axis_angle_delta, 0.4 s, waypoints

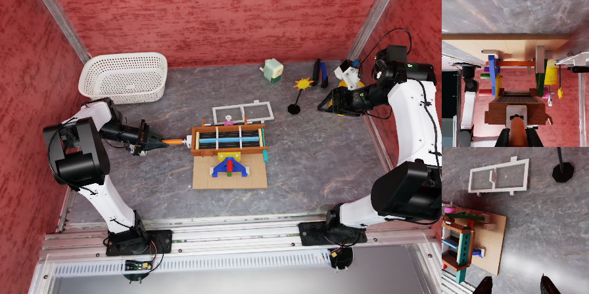R 310 -285 240, 37 45 -81, 12 -89 -44, 39. L 292 218 125, -4 -89 -46, 100 -4 1, 15. Camera -133 34 831, 49 0 -87, -5 -100 -2

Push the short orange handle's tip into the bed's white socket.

right gripper: 4.0
left position: 0.0 0.0 -0.2; rotation: -0.32 0.32 0.89 0.3; gripper: 0.0
